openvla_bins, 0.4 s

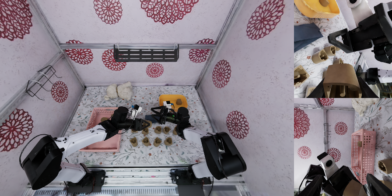R 40 96 702, -94 -23 26, 6 63 77, 72. L -6 164 682, 89 13 45, 46 -15 -88, 44. Camera 799, 0 -64 -77

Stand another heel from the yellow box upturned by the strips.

117 139 122 182 133 117 211 124 169 112 106 80 144 87
